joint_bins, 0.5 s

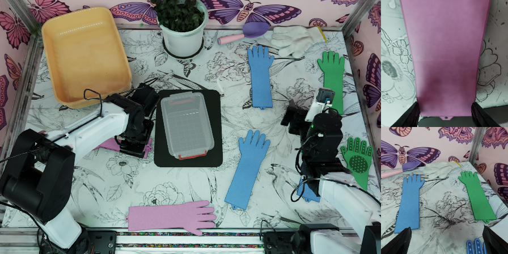R joints 2 73 23 27 14 3, 365 -334 134, 90 -21 -38, -21 -98 4, 91. L joints -28 107 68 -51 -1 -104, 287 153 25, 1 0 -100, 97 -23 1, 65. Camera 5 5 864, 38 0 -93, 0 -100 1

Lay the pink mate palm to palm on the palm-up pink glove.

128 128 128 128 128 128 255 128 128 127 129 129 127 140
